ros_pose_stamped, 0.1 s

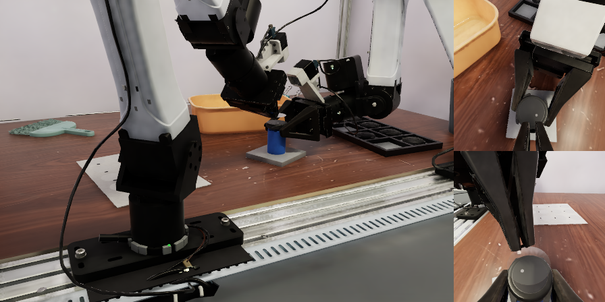R 220 2 57, -8 98 -16, 100 8 0, 39. L 208 28 96, 36 -66 -66, -88 -47 0, 6. Camera -429 419 266, 86 -41 -32, -43 -90 0
right_pose: {position: {x: 0.2201, y: 0.0022, z: 0.0570}, orientation: {x: -0.518, y: -0.558, z: -0.440, w: 0.476}}
right_gripper: {position: 0.0390}
left_pose: {position: {x: 0.2078, y: 0.0281, z: 0.0956}, orientation: {x: 0.781, y: -0.470, z: 0.355, w: 0.211}}
left_gripper: {position: 0.0063}

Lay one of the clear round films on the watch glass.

right_pose: {position: {x: 0.2201, y: 0.0022, z: 0.0571}, orientation: {x: -0.519, y: -0.558, z: -0.440, w: 0.476}}
right_gripper: {position: 0.0338}
left_pose: {position: {x: 0.2090, y: 0.0262, z: 0.0984}, orientation: {x: 0.778, y: -0.470, z: 0.359, w: 0.212}}
left_gripper: {position: 0.0014}
